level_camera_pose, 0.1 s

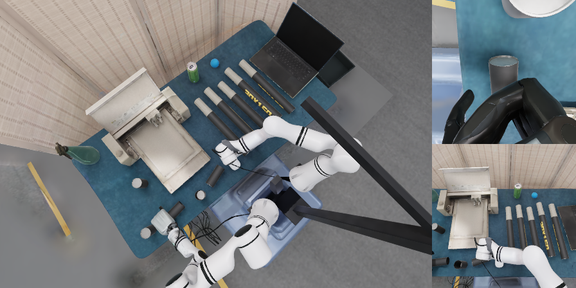R 117 1176 237, -58 81 12, 69 41 59, 91, tips -29 75 133, -36 155 138, -36 83 85, -46 84 66, -63 80 59. L -232 1182 -123, 12 98 12, -71 0 70, 87, tips 9 76 133, 20 152 143, 23 80 81, 36 84 68, 53 80 60. Camera 1258, 0 98 20, 100 0 0
R529794309442581512569541559091t500500500i500500500m500500500r500500500l500500500 L442795219512598512429500570087t500500500i500500500m500500500r500500500l500500500

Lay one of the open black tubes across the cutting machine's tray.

R530796309442581513569541560087 L442797219512599512429500570084
